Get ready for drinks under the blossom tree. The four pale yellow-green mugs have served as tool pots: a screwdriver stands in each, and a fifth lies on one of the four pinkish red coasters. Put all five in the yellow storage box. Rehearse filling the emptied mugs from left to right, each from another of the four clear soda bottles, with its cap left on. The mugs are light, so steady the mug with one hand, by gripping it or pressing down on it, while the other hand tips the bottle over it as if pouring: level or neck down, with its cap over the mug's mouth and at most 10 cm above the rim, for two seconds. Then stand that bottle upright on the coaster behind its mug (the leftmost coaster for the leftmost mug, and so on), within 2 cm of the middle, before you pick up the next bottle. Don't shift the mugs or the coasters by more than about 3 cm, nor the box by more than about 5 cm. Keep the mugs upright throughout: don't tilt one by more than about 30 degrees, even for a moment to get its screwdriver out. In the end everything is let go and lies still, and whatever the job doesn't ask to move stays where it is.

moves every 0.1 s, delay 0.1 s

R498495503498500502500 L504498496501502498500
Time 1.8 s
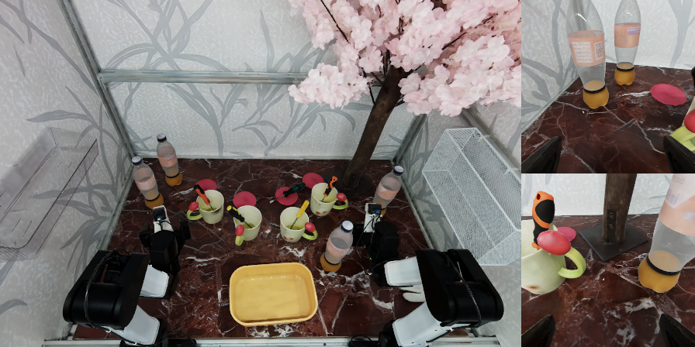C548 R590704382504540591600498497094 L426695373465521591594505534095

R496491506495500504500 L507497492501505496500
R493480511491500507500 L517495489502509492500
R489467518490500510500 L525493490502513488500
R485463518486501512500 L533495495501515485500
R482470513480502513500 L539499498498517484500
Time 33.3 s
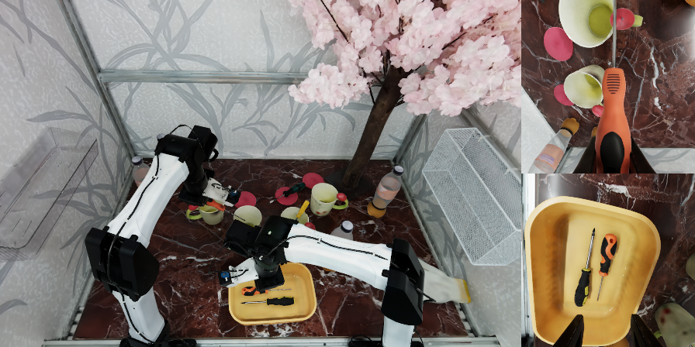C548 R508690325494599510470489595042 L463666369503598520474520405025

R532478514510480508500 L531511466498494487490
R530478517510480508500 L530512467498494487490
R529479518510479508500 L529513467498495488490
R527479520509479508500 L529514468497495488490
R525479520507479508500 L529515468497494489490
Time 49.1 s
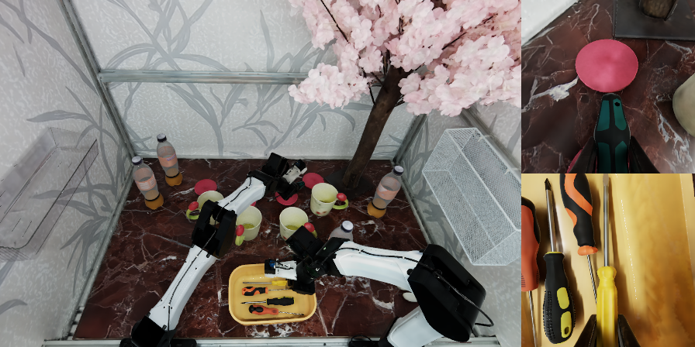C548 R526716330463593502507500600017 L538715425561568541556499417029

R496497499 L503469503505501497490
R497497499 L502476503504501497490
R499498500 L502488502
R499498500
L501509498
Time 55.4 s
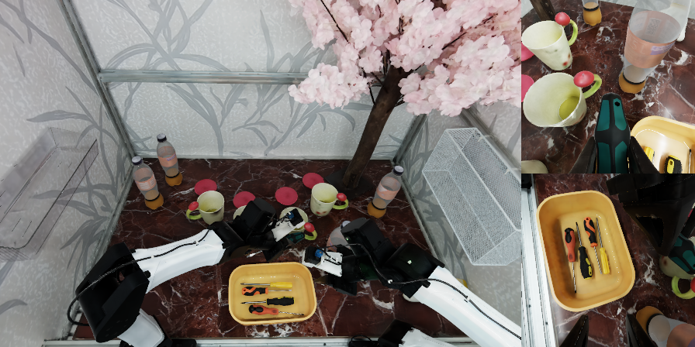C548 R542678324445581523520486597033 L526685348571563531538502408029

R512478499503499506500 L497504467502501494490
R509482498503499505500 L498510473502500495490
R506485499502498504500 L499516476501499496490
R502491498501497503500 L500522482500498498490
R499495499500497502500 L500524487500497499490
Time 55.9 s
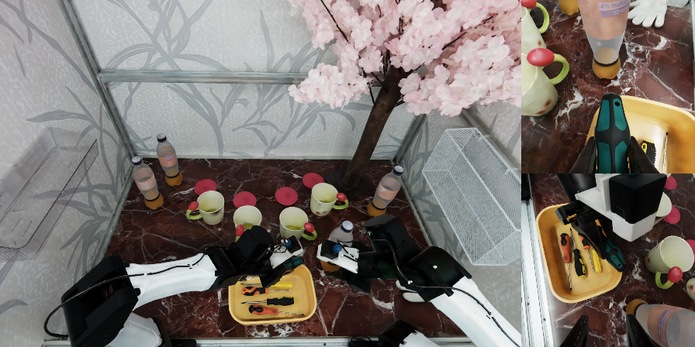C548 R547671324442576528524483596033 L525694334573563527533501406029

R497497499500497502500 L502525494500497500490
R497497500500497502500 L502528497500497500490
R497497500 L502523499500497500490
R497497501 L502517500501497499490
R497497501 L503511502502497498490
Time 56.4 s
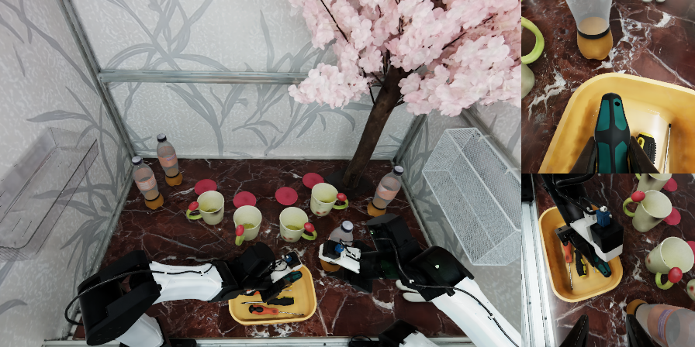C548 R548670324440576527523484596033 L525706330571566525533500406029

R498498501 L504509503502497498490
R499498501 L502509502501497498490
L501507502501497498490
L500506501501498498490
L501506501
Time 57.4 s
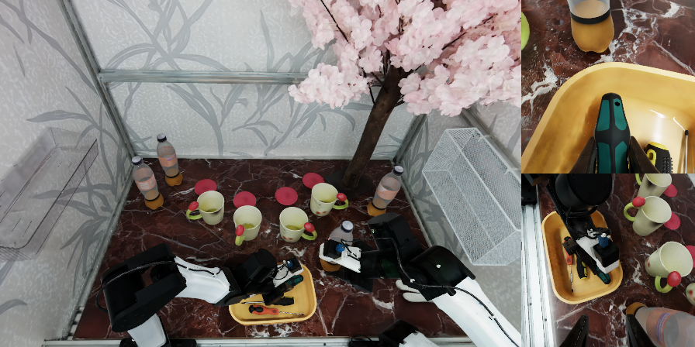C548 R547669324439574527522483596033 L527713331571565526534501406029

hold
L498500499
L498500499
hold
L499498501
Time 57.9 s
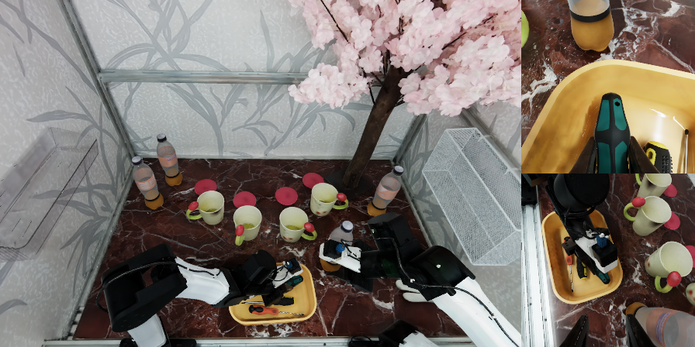C548 R547669324439574527522483596033 L527714330571565527535501406029

L500498501
L500497501
L500497501
L500497500
L500497500
L500497501500500500518
L500498500500500500518
L500499500500500500516
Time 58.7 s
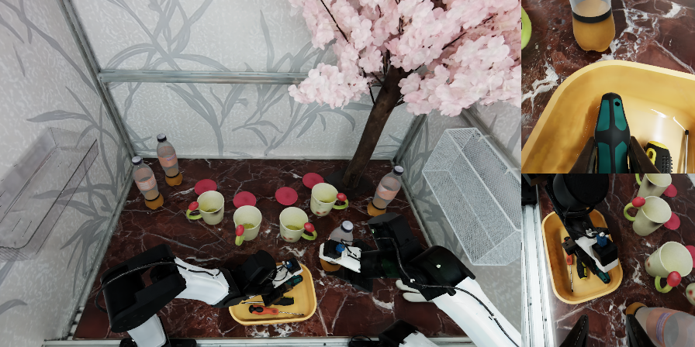C548 R547669324439574527522483596033 L527713330572564528535501406037

hold
L499503500
L499503500
L498495499
L497487498
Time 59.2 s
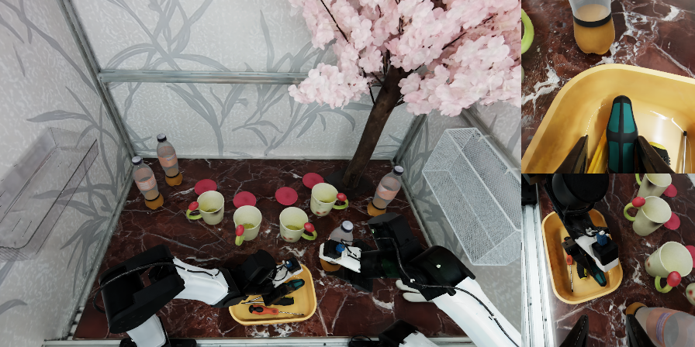C548 R547669324439574527522483596033 L527712331572564528535501406045

L493474496500499501500
L491464496500498501500
R494501505500501499500 L482463498501493501500
R488500511499502499500 L474468499502490501500
R479500520499503500500 L463482503502485502500
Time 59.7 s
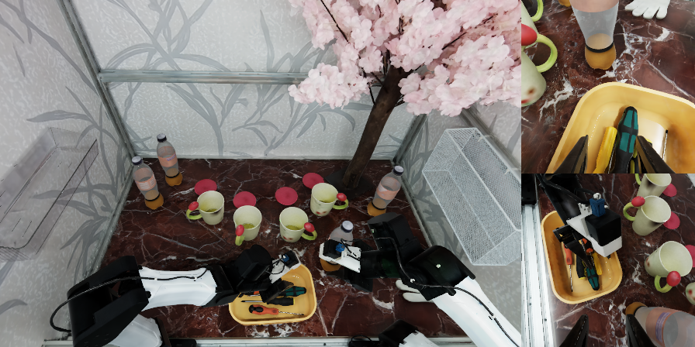C548 R547669324439575527522483596033 L524699330574560532538503408045

R472499528499505501500 L455495506503481503500
R468497532501506502500 L450508510502478504500
R466496535501507503500 L449510515503477503500
R466493535503507504500 L450507520504476501500
R465493537503508504500 L451505524505476499500
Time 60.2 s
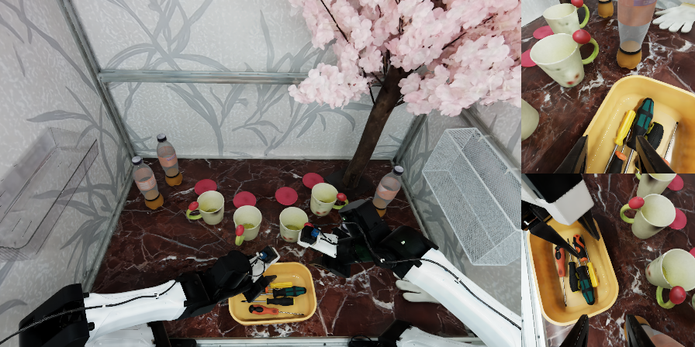C548 R536672333443578524524488596033 L509692332567554551557507418045

R465495536502508504500 L452503528505476499500
R466496536502508504500 L454502530505477499500
R466497536502508504500 L457499531505478499500
R466497536502508505500 L458497531506479498500
R466497536502507505500 L459496530506480498507
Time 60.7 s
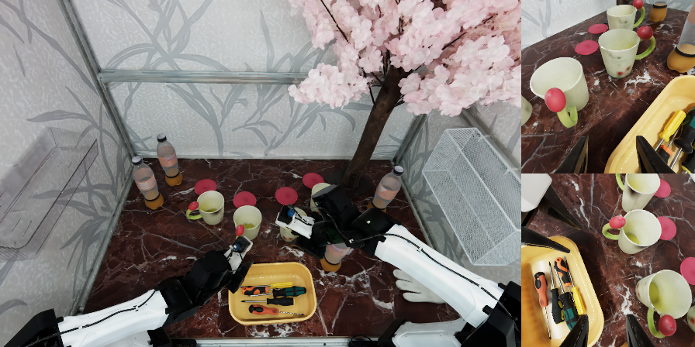C548 R524673346444578528532489594033 L492691342550548572578510438045

R466497536502507506500 L460495529506480498507
R466497535503507506500 L460494528506481498511
R465498534503507506500 L460493527506481498508
R465499534502507506500 L458494526506481498512
R465499535502508506500 L459493525507481498508
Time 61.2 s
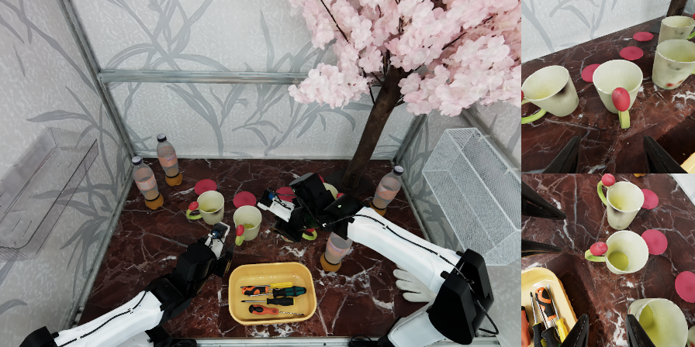C548 R512674358443576532539491592033 L476689353531541586592511461060

R466500535502508506500 L458493524507480498512
R466501534502507506500 L458493523507480498508
R466501534502507506500 L458494522507480498513
R466502534502507506500 L457494522507480498509
R465503534502507506500 L456493521507480498513
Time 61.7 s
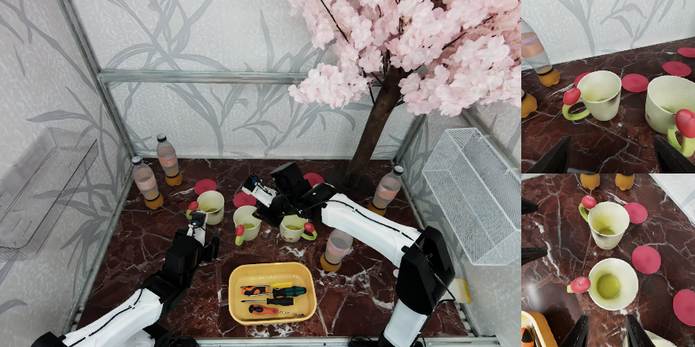C548 R500676371443574536547493588033 L460686361509533594599511487079

R465504533501507506500 L456492521507481497508
R465504533502507506500 L456490521507481497509
R466504532502507506500 L457490521508481497505
R466504532502507507495 L458488522508481497500
R466504532502507507495 L458484524510482497500
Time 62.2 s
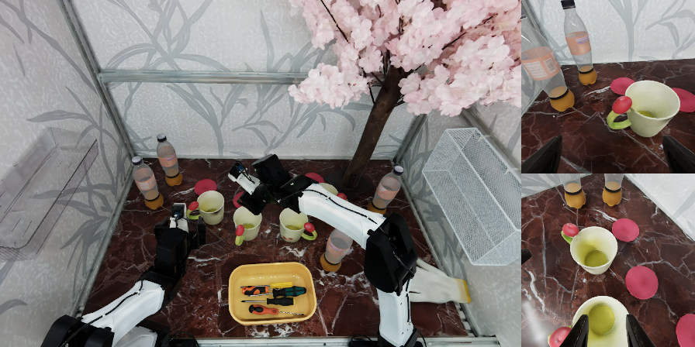C548 R488678384442570541553495584033 L443686368486528595599509512094

R466504533503508508500 L458481527511482497500
R465504532504508508500 L459479528512481497500
R465505532504508508500 L460482529511482498500
R466506530504508509500 L462485528510483498500
R475505522503506507500 L471487521509487499500
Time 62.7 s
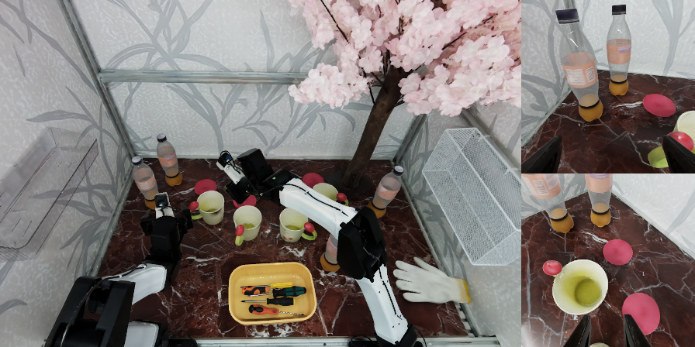C548 R476680397440564548560497580029 L427685378465522591594506535094

R479507518503506506500 L476490518508489499500
R481506516503505506500 L479492517507491499500
R480505516503505506500 L479494518505492500500
R481508514503504506500 L480495516504493500500
R485508510502504504500 L486496511504495500500
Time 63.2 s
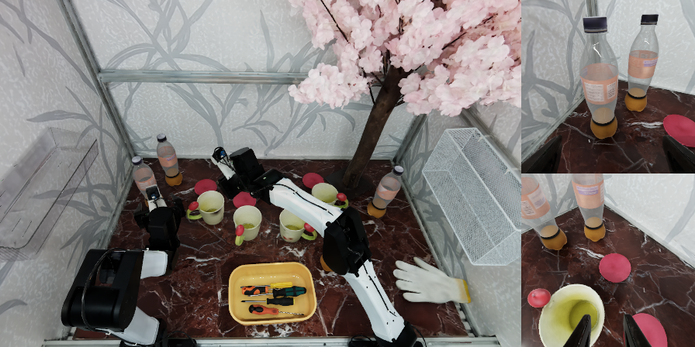C548 R470682403439560552565499576029 L419684384454517587589503546094

R487509507501503503500 L488497510503496500500
R489507506501502503500 L490499509502497500500
R489508505501502502500 L489499511502497500500
R490511503 L490500511501497500500
R490513503 L491501511
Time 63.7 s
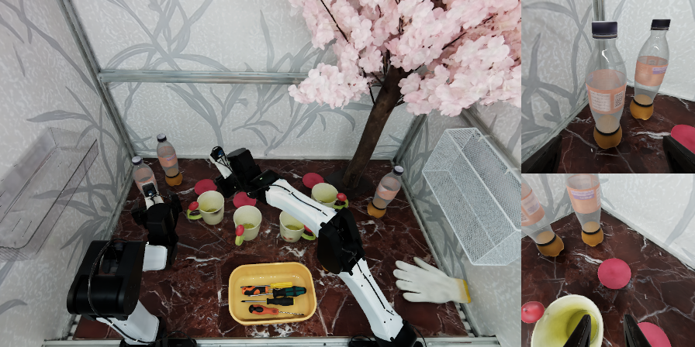C548 R467684406439558554566500575029 L415683387451515586587501549094

R491514502 L492501510
R491511502 L493501508
R492507502 L495501506
R492504501 L496501505
R493504501 L497500504
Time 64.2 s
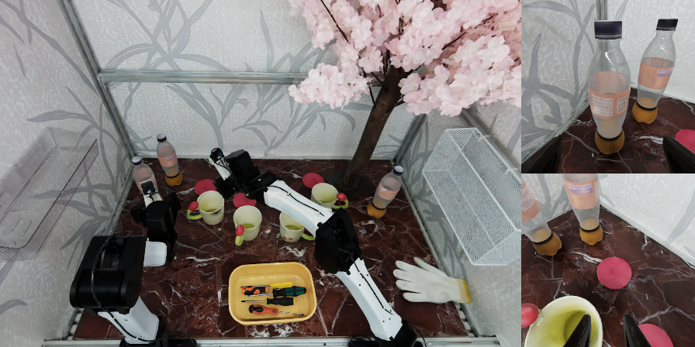C548 R467686407439559554567500575029 L414683388450515585586501550094

R493505501 L497500504
R493505501 L497500505
R493504501 L498501504
R495503500 L499501503
R498500501
R500498501
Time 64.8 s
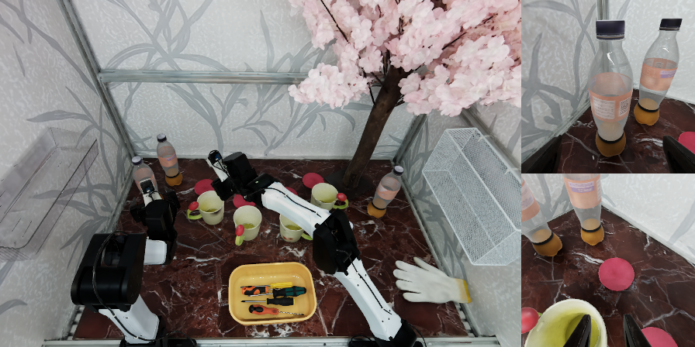C548 R465688406439558554567500574029 L413684389449514585586501551094

R501498501
hold
hold
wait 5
R501507500 L496501507
R501514500498500499500 L492502514
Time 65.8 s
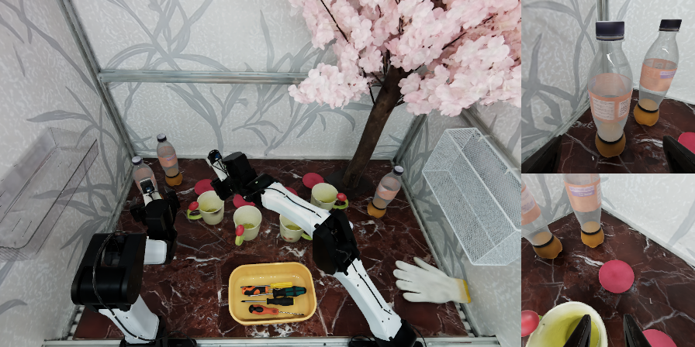C548 R465687407439557555567500574029 L413683390449514585586501551094

R501524500497500497500 L486503525
R500530500496500497500 L483504531
R500535500495500496500 L483504533
R501537500495500496500 L484504531501501501500
R501532499496500496500 L489504524
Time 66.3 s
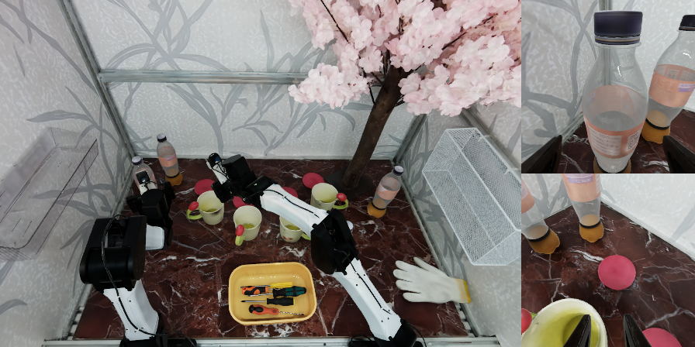C548 R465693407440559554567500574029 L406685401448514584585500552094

R501524499497500497500 L492504519
R501518499498500498500 L495502513
R501517499498500498500 L496501510
R501516499498500498500 L498501505
R501515500 L500502502
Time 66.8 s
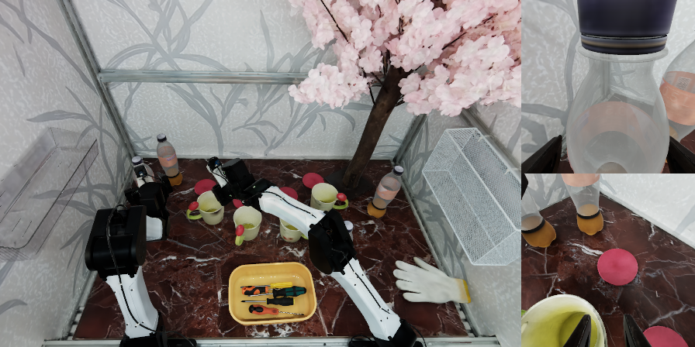C548 R465696406441561553567501574029 L402686407449513585585499552094

R501515499 L501502500
R501515499 L501502500
R501514499498500498490 L501502500
R501510500498500499490 L501502500
R501505500499500499494 L501502500
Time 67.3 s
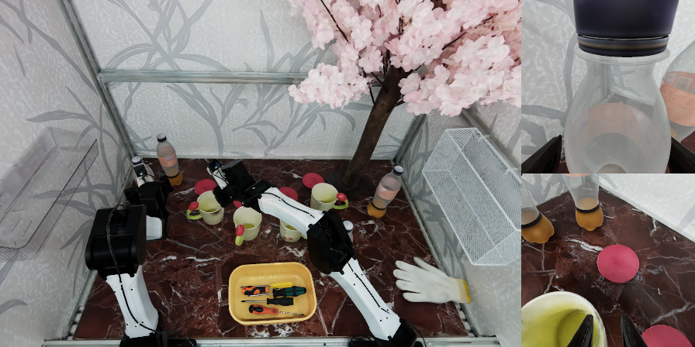C548 R465699406442562552567501574022 L402686408449513585586500552094

L501502500
R500498500
R501498500
R500498500500500500482 L501501500500500500484
R500498500500500500482 L501501500500500500484
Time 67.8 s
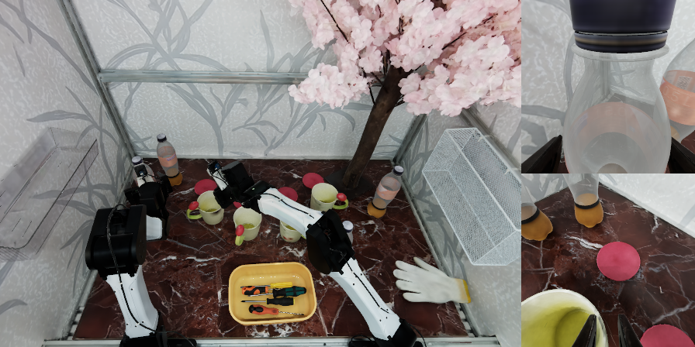C548 R465701406442563552567501574014 L402686408449513585586501552091

R500498500500500500492 L501501500500500500491
R501499500500500500493
R500499500500500500493
hold
L500500500500500500460
